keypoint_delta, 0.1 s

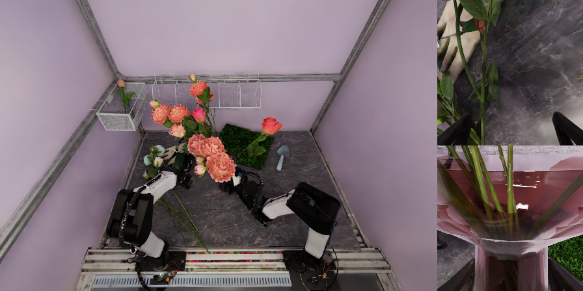R 38 746 463, -51 8 85, 86 -2 52, 77. L -207 816 484, -18 85 49, 86 38 -34, 92. Camera 878, -1 76 65, 100 1 0

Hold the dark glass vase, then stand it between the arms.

R516495508495486473406489452 L507504494563476508557502539
